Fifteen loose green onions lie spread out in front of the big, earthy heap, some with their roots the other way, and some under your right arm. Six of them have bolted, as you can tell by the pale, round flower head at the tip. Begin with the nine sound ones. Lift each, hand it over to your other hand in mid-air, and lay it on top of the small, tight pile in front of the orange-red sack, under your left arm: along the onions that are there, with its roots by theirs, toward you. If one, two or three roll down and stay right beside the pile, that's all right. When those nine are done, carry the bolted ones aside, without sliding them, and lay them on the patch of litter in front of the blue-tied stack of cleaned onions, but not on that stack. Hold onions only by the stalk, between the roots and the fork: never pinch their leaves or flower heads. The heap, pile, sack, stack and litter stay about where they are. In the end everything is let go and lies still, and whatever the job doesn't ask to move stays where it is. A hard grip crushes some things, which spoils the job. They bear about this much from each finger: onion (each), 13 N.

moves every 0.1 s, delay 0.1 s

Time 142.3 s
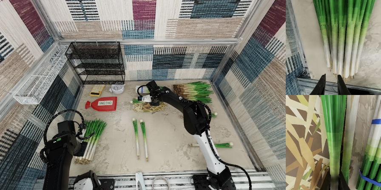C550 R512694397488588545501454589013 L407674303475595517596527490021

R500498501
R500498501
R500498501
R500498500
R499498501
hold
R500498501500500500510
R500498501500500500510
R500498501500500500506
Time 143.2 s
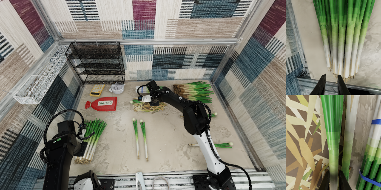C550 R512694397488588545501454589019 L407674303475595517596527490021

R499498500
R501487497
R502478494
R509463485498500500500
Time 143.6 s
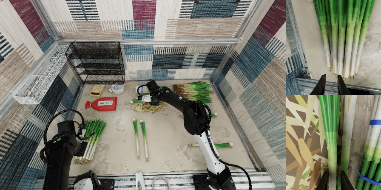C550 R512693397488588545501454589022 L407674303475595517596527490021

R515448478497500500500
R531449462496501501500
R545458447494501502500
R558477437490501501515
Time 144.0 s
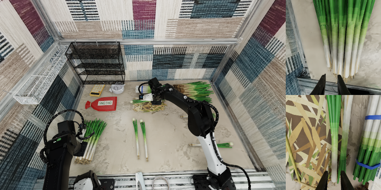C550 R516684389489590542500458591022 L407674303475595517596527490021

R559489440490500501515
R556495442491500502507
R554496440491499502500
R552494440492498503500
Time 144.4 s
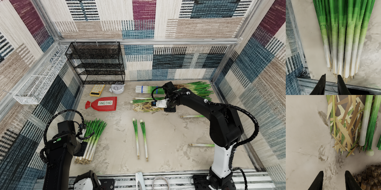C550 R537682369491595530503470595036 L407674303475595517596527490021

R552492441492498503500
R553495438491497502500
R554498435489497502500
R555503431488496501500
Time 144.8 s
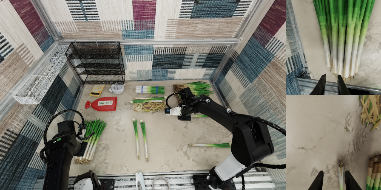C550 R555679352489597523505477597036 L407674303475595517596527490021

R555506429487496501500
R551509429486495501500
R548511430486495501500
R541512436487494502500
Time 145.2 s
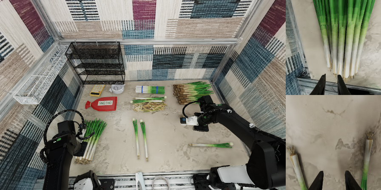C550 R574680334489598515507486599036 L407674303475595517596527490021

R536512439487494502500
R527509448489493502500
R520508454490493502500
R509506465492493502500
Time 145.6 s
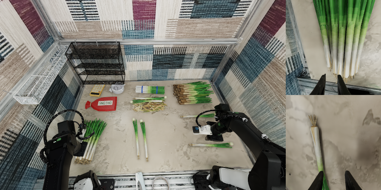C550 R588683321489599506508494600036 L407674303475595517596527490021

R500504473493494502500
R495503480495495502500
R494503482495497502500
R494503482495498502500
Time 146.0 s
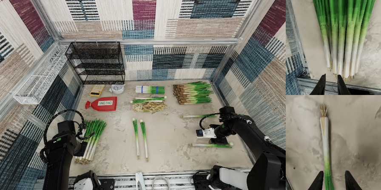C550 R591683318488599504504496600036 L407674303475595517596527490021

R494503482495499502500
R495502485496499502500
R496501491497499502500
R498500496
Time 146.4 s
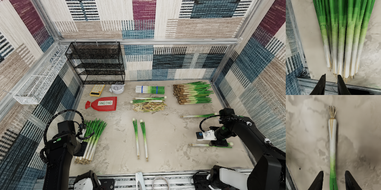C550 R590684314487599501503500600036 L407674303475595517596527490021

R499501498
hold
hold
hold
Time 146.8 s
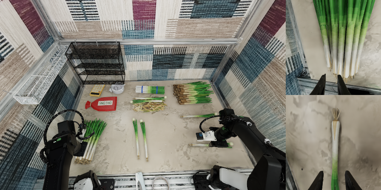C550 R589684313486599500502501600036 L407674303475595517596527490021

hold
R501507502
R501513503
R501523505
R501529508
R501529510503501499500
